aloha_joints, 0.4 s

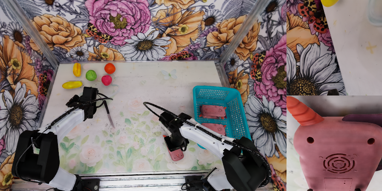R joints 36 94 54 -63 -6 18, 163 -165 37, -23 -5 -97, 29 -96 -2, 43. L joints -10 100 58 -20 -55 35, 390 371 110, 42 76 -50, -27 -42 -86, 0. Camera 31 6 843, 48 -2 -88, -3 -100 1
[-0.175, 1.748, 1.019, -0.344, -0.962, 0.614, 0.00, 0.636, 1.648, 0.949, -1.091, -0.101, 0.321, 0.46]

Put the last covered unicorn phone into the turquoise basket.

[-0.175, 1.748, 1.019, -0.344, -0.962, 0.614, 0.00, 0.662, 1.495, 0.923, -1.097, -0.055, 0.356, 0.92]
